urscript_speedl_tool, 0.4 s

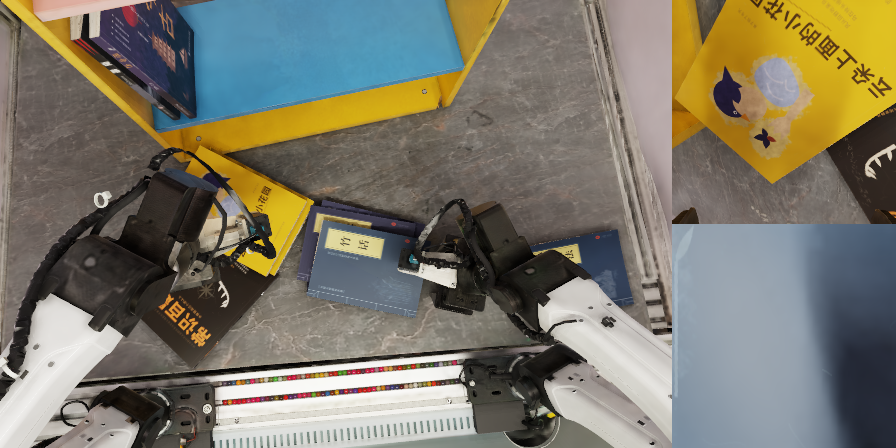R 176 739 51, -31 95 8, 20 -1 98, 70. L -207 613 106, -9 92 38, 18 39 -90, 85. Camera 756, 0 98 18, 100 0 0

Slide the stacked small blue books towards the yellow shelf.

speedl(in_tool([0.000, -0.001, 0.001, 0.01, -0.01, 0.00]), a=5) # right
rq_move(61) # right
speedl(in_tool([0.000, 0.000, 0.000, 0.00, 0.00, 0.00]), a=5) # left
rq_move(19) # left
